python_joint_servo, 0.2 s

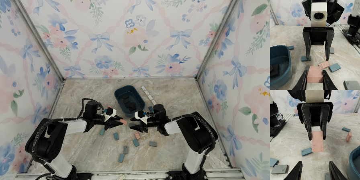R joints 25 104 36 41 -60 -22, 276 -16 108, 4 97 -23, 100 -4 -3, 49. L joints -17 98 40 20 68 36, 283 52 129, 0 -97 -22, -100 -1 1, 23. Camera -113 -22 907, 63 -2 -78, -2 -100 0
right.servo_j([0.438, 1.813, 0.630, 0.716, -1.046, -0.388])
right.gripper.move(0.049)
left.servo_j([-0.295, 1.711, 0.694, 0.354, 1.180, 0.622])
left.gripper.move(0.023)

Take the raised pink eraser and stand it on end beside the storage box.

right.servo_j([0.528, 1.535, 0.451, 0.605, -0.818, -0.359])
left.servo_j([-0.243, 1.582, 0.672, 0.201, 1.042, 0.655])
left.gripper.move(0.011)
